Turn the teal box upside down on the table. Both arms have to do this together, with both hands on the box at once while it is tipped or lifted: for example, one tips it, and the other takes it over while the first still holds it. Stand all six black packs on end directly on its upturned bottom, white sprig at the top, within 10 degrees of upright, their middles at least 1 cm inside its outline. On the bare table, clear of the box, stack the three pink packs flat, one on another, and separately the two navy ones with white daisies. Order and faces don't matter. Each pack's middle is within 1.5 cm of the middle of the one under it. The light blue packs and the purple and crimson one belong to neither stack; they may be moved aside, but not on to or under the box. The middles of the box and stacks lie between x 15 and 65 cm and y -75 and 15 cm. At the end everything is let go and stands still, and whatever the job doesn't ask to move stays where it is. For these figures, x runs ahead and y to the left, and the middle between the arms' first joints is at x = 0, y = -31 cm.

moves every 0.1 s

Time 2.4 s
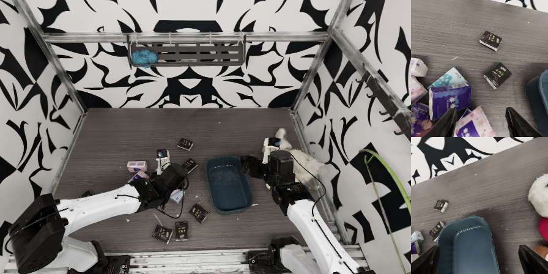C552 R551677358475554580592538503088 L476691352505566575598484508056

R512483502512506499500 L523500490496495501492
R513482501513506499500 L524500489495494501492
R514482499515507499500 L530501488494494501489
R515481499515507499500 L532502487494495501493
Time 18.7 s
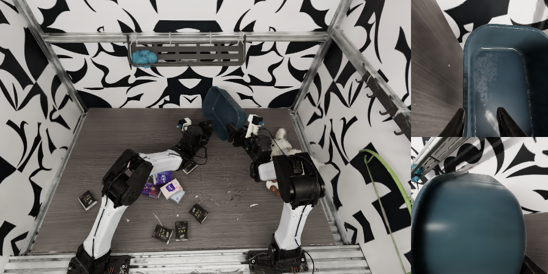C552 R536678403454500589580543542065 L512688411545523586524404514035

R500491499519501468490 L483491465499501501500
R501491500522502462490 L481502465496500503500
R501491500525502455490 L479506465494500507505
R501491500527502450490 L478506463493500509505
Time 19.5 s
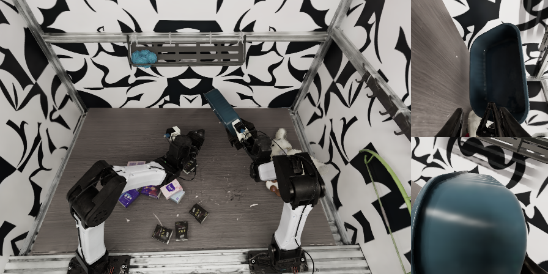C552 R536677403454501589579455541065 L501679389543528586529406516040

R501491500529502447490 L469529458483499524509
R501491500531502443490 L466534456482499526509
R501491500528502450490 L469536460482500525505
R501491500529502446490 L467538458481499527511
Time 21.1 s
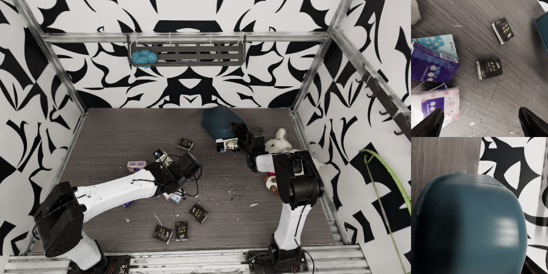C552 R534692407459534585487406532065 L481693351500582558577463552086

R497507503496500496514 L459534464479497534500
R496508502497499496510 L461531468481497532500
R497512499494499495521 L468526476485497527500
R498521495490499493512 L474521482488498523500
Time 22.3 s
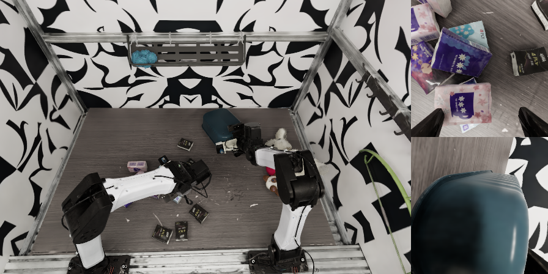C552 R535701404464556575477417551087 L477702345478587543581492558086

R505509483 L484502490495500509500
R505506485 L487501492496500507500
R505500484 L491501494497500505500
R507496483503499500500 L494500496498500503500
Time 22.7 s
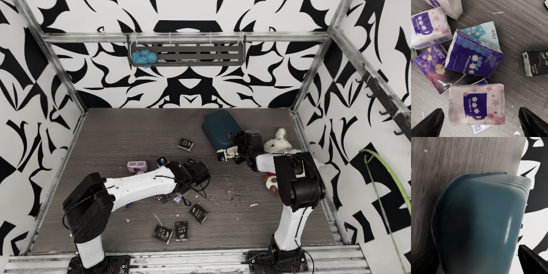C552 R537706398465559573476419554087 L473703343472587540582499558086

R509490480504498500500 L498500498
R510488477504498500500
R508484477503498500500
R506483479502497500500
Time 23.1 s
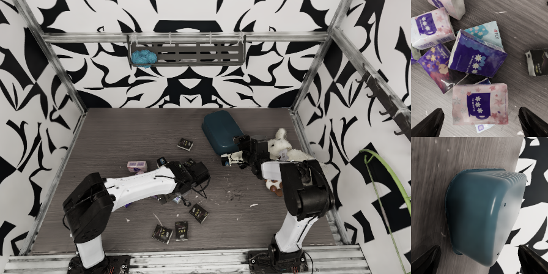C552 R541703392466557575477417551087 L473703343471587540582501558086

R503484482501497500500
R502491485499497500500
R501496487497497499500
R501499489496497499500
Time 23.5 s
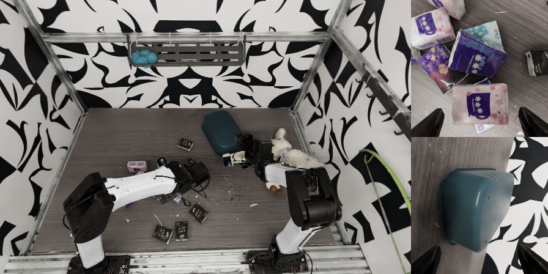C552 R542698390465553577477415548087 L473703343471587540582501558086

R501498489496497499500
R501495490496498499500
R500494491496498499500
R500494492496498500500
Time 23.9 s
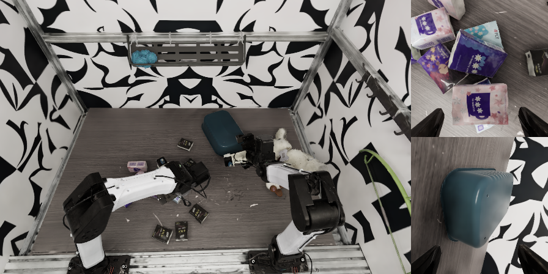C552 R543696388465555576476416549087 L473703343471587540582500558086

R500494493497498500500
R500495495498498500500
R499495497
R499497497498497500500
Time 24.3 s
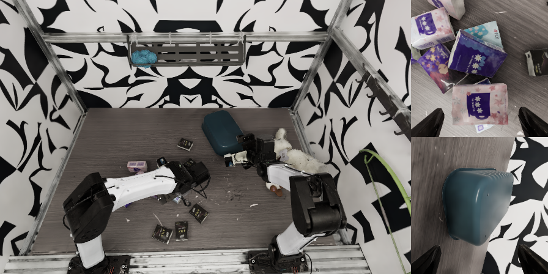C552 R543696388465555576476417550087 L473703343471587540582500558086

R499497497498497500500
R499497498
R498496498
R498496499
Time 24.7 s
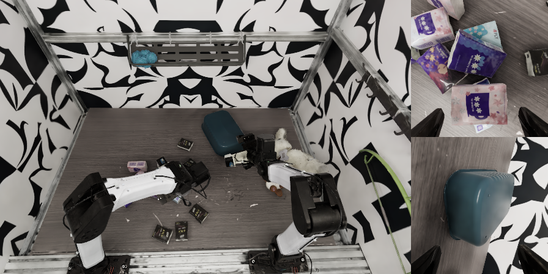C552 R543696387464556574476417551087 L473703343472587540582500558086

R499497498
hold
hold
hold
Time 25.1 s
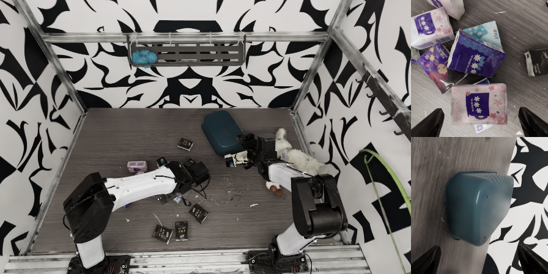C552 R543695387463557574475418551087 L473703343472587540582500558086

hold
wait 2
L501506502
L502512505
L500518506
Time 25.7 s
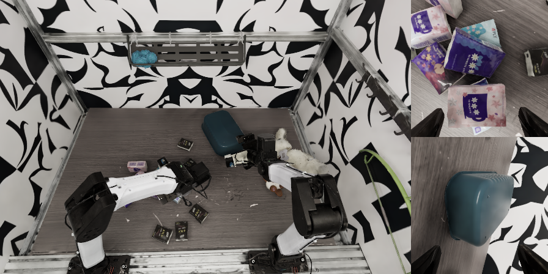C552 R543695387463557574475418551087 L474705344472587540582500558086

L498521505500499500500
L495518501
L492516500
L492512500
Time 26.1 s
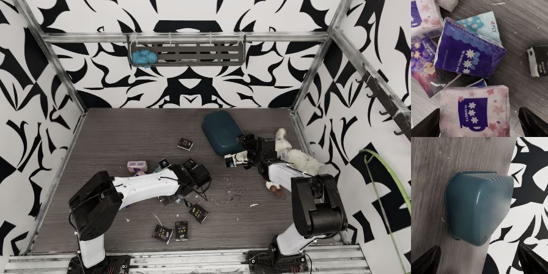C552 R543695387463557574475418551087 L475709344473587541582499558087

L492509500
L492507500
L491506499
L491506499499499502496
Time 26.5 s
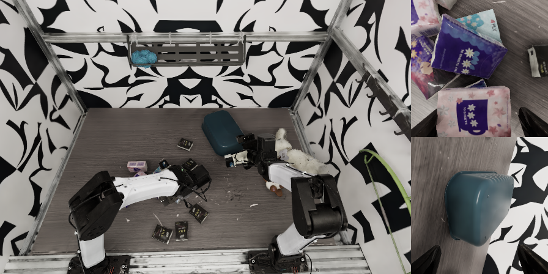C552 R543695387463557574475418551087 L475709344473587541582498558086

L491505499
L491505499499499502490
L491505499499500502490
L492504499499500502490
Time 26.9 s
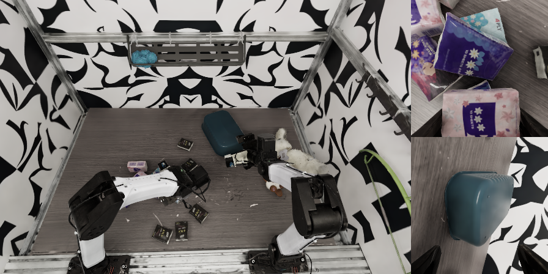C552 R543695387463557574475418551087 L473711344472587540581499558074

L496501500500500501490
L498499500500500501490
L498499500500500501490
L498499500500500501490
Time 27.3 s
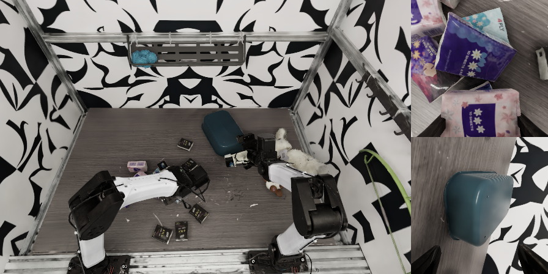C552 R543695387463557574475418551087 L473711344472587540581499559064

L498499500500500500490
L499499500500500500495
L499499500500500500495
L498495499500501500495
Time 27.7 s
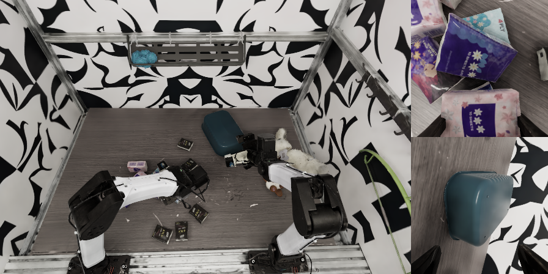C552 R543695387463557574475418551087 L472711344472587540581500559064

L497492498500501500505
L496484497
L495476497
R497504491497504500500 L492466500500503499500
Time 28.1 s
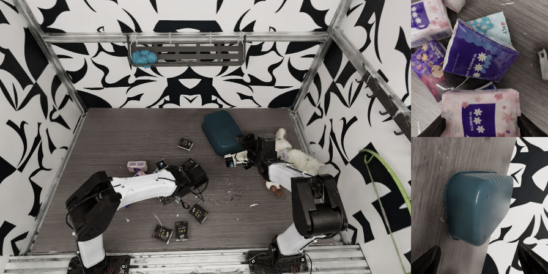C552 R543695387463557574475418551087 L471710343471587540581501558064

R495507481494507500500 L491460504500505499500
R489510468490511500500 L488459510501508498500
R483516457485513500500 L487461512501510498500
R483521456483514500500 L486467512501510499500
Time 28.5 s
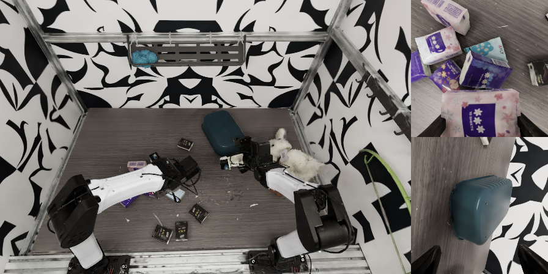C552 R538693380468559574479419555087 L466698346474587542585500553064

R486524456481517499500 L483475511500511500500
R487526455479519498500 L481481511499512500500
R489526457480519498500 L481485509499512499500
R490524457480520498495 L483488510499512498500
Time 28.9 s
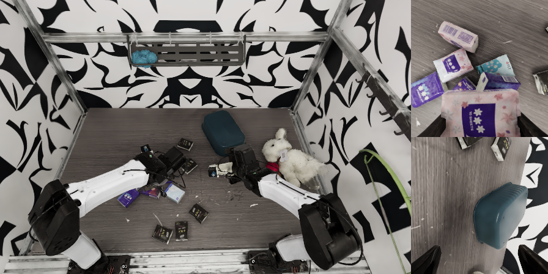C552 R529696368476570568486428569086 L456693349474586543588503547064

R490519459480522498495 L485491512500514497500
R491513465483520498500 L490493512501513496500
R490511465483521497500 L489496514501513495500
R491516461481522496500 L490498516502514494500
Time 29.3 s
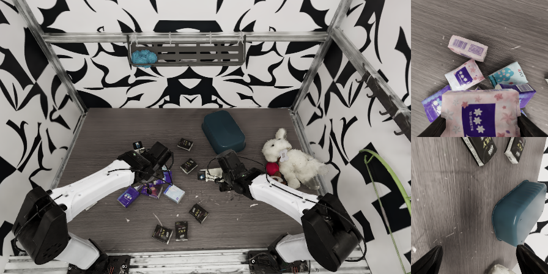C552 R522697358485578560498439579082 L448693351477587543592506539064

R494518465483518496500 L495498515502513494500
R494520463481520495495 L496501515503514494500
R494520461480522495495 L498503517503516494500
R495516468484517495495 L500502514504513494500
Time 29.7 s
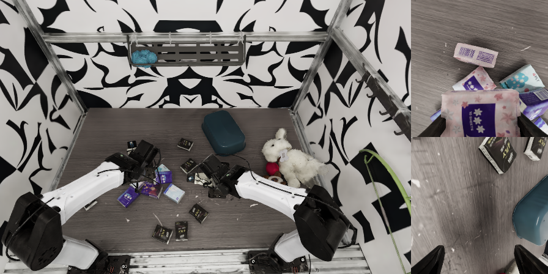C552 R515699349493587549510451587077 L440696353480588543595507530064

R495515466483518495494 L502504515504513494500
R496516463481520494495 L504506516505515493500
R489516460479521493495 L502510516505515493500
R488517457477521494500 L503512516506516493500
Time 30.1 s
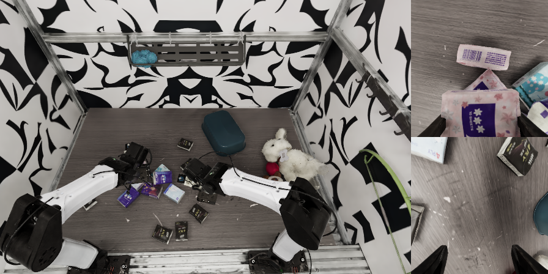C552 R508701342500593537525464590071 L435703354485590542598507520064

R492517456476522494500 L508508514507514492500
R494516456475523494500 L511504513508512492500
R493515456475522493500 L512500513508509492500
R494515458476521493500 L513498513509506493500
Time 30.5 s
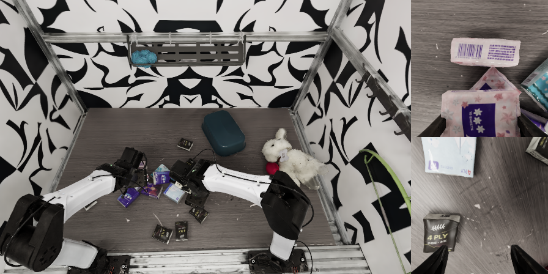C552 R501703333505598518543481588070 L434708353489590542599506512064

R501513465480516493500 L513495512508504493500
R504512467482514493500 L513492512508503493500
R504510470483512493500 L513489513507503493500
R501510472484511493500 L513489512507503493500
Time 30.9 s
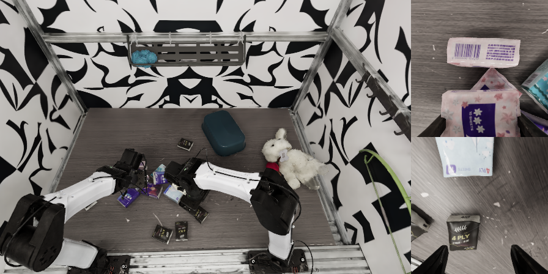C552 R498705328506600504555493583070 L434710354490589544599506510064

R502510475486508493500 L512489511506503494500
R504511478487507493500 L512489511506502494500
R505511481488506493500 L510491509505502495500
R505510484489504493500 L507493507504501496500
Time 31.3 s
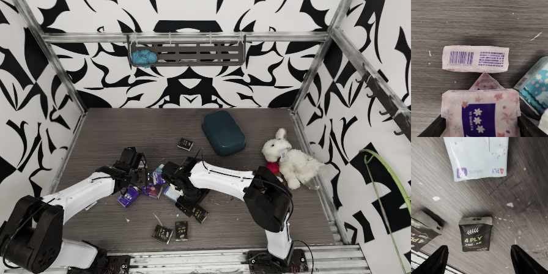C552 R496706325506600496561499579070 L436708356494588547600502509064

R508512487491503493500 L505495505502501497500
R510513489492501493500 L503497503
R512513490493501493500 L501499501
R512512490494500493500
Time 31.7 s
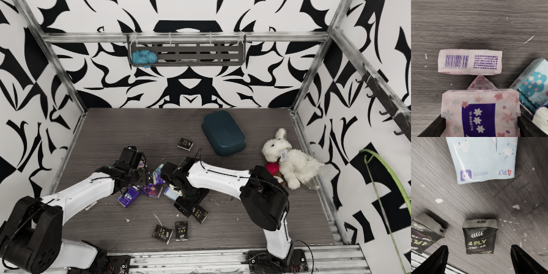C552 R495708325507600494562501579070 L437707356497587548600499508064

R511511490495500493500 L499499501
R512510490495500493500 L499499501
R512510490495500493500 L499499501
R512510490495500493500 L500499501
R512510490495500493500
R512509491495500493500
R511506492496500494500
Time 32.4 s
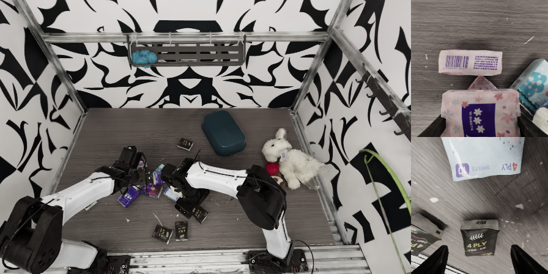C552 R497710324510599491562501578070 L437707356497587549600499508064

R508503494497500496500
R504500496
R502500498
hold
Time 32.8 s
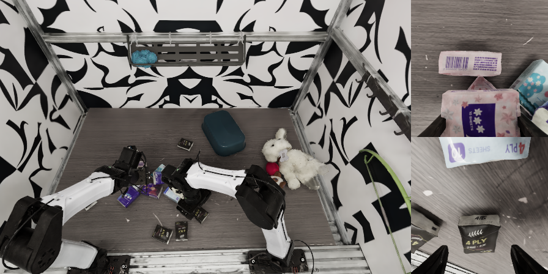C552 R498710322513599489562500578070 L437707357497587549600499508064

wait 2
R498506501
R496512502
R497517502
R496519502500501501500
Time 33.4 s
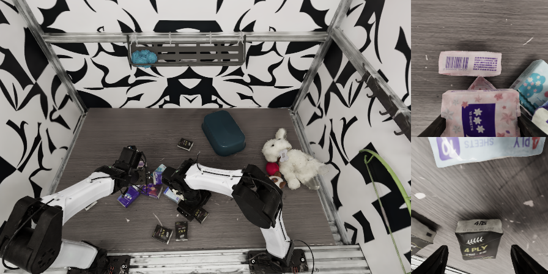C552 R499713322515598488562500578070 L437707357497587549600499508064

R497515502
R496510502
R496507503502500503495
R496505503502500503495
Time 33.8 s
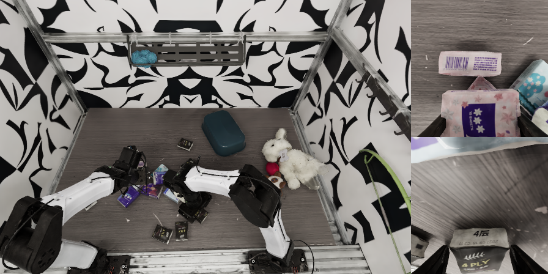C552 R500717321515598487563501578068 L437707357497587549600499508064

R496502503502500503494 L501502502502500500500
R496501503 L502503505
R495500503502500502494 L500509501504501500500
R495499503502500502495 L498515495505501500500
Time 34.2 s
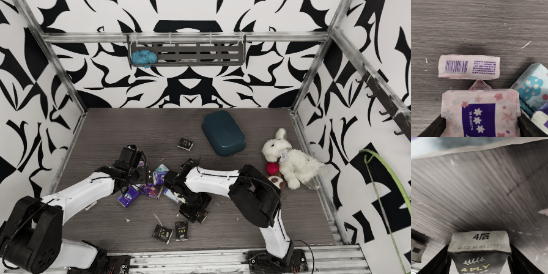C552 R500718321515598487563501578059 L437707358497586551600499508064

R495499503502500502490 L497515493504501500523
R496499504502500502490 L498509494502501500523
R496499504501500502490 L500499502504501499515
R496499504501500502490 L501498502504501499500
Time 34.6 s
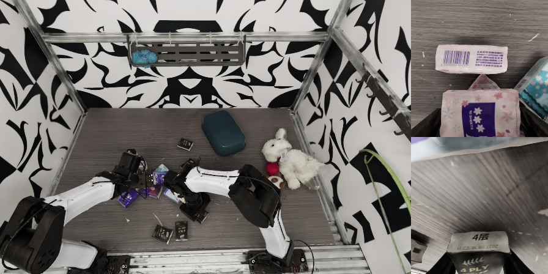C552 R500718321515598487563501578045 L437710356497586552600498508087

R496499503501499502490
R496499502501499502490 L500501498
R496499502501499502490 L499502498
R497499502501500501490 L499502498
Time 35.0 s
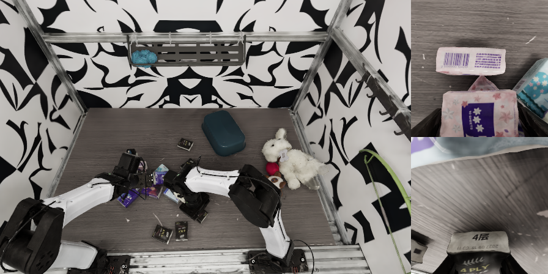C552 R500718321515598487563501578038 L437710356498585553600498508087

R497499502501500501495 L500502499
R498499502501500501495
R499495501501500501495 L500499498
R500492500501500501505 L499498497
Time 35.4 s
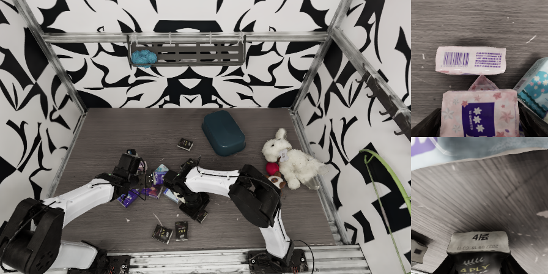C552 R499718321514598488563501578038 L437710356498584554600498507087

R502484499 L498495494
R503477499 L498493492
R506467509503501503500 L497492489
R509460519505501503500 L497492487497499502500
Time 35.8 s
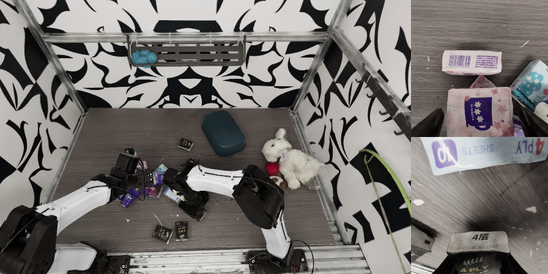C552 R498714323510599490563501577038 L436706355499583556600497507087

R512462529506502503500 L498492488496499502500
R513467535507501503500 L499491491496499502500
R515473536507500502500 L499488495496498502500
R513479526506499500500 L500487499498498501500
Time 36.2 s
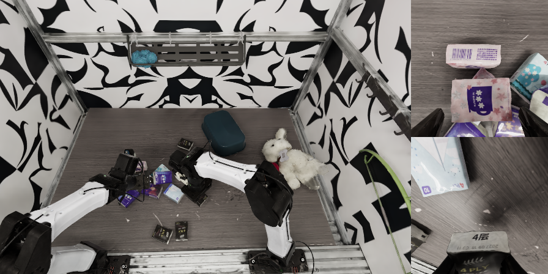C552 R499705335503600497567501574038 L436704353497584554600499506087

R512480527507499501500 L502483502
R512479531508499502500 L503481502499497502500
R511477538509500504500 L504478504499497502500
R509478534509500504500 L503481504499497502500
